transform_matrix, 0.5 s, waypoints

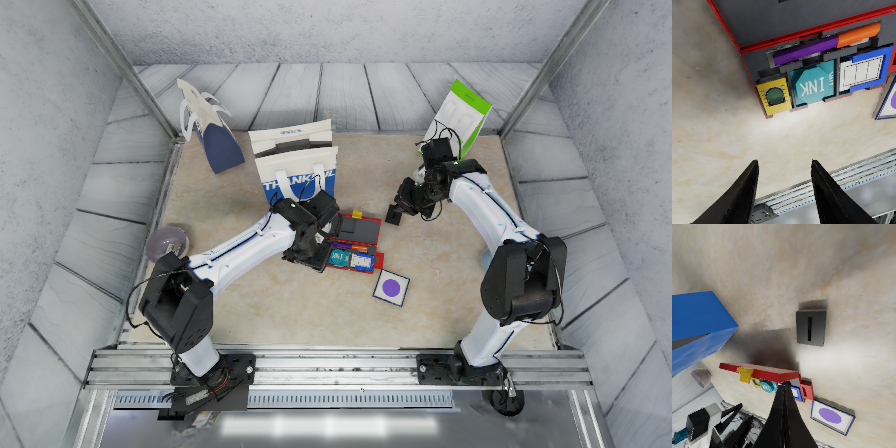R 396 -168 116, 16 42 -89, -37 -81 -45, 0. L 247 59 85, -8 -12 -99, -38 -92 14, 51. Camera 0 0 850, 43 0 -90, 0 -100 0
right matrix: 0.914 -0.373 0.158 0.396 -0.404 -0.810 0.425 -0.168 -0.030 -0.452 -0.891 0.116; gripper: 0.000
left matrix: 0.923 -0.378 -0.079 0.247 -0.385 -0.915 -0.117 0.059 -0.028 0.139 -0.990 0.085; gripper: 0.051

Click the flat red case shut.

right matrix: 0.908 -0.374 0.189 0.426 -0.419 -0.804 0.422 -0.118 -0.006 -0.463 -0.886 0.097
left matrix: 0.955 0.290 -0.067 0.252 0.267 -0.935 -0.235 0.076 -0.131 0.206 -0.970 0.092; gripper: 0.050
